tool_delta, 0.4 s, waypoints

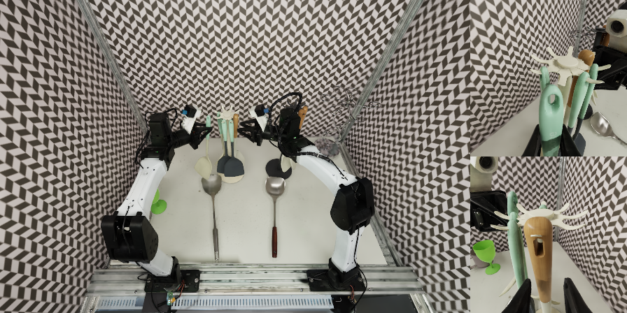R 20 535 579, -93 8 36, 36 -3 93, 30. L -112 518 560, 76 18 63, 63 2 -77, 18. Camera 883, -1 78 63, 100 2 0

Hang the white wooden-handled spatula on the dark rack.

R504496522499501499501 L500500500500500500482
